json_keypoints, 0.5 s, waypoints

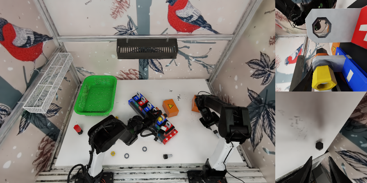R 272 -423 59, -29 -56 -78, 25 -83 50, 36. L 329 -70 139, 59 -81 -1, 1 2 -100, 35. Camera -111 72 887, 64 -1 -77, -2 -100 0
{"right": {"points": [306.3, -355.9, 152.4, 264.5, -399.4, 44.9, 278.9, -446.1, 73.1]}, "left": {"points": [258.3, 27.4, 140.5, 329.3, -69.1, 111.9, 328.5, -70.3, 166.5]}}

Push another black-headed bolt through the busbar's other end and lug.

{"right": {"points": [305.4, -356.6, 152.6, 264.0, -399.7, 44.9, 277.7, -446.0, 72.5]}, "left": {"points": [257.3, 31.0, 139.3, 328.1, -65.6, 113.6, 328.1, -66.2, 162.7]}}
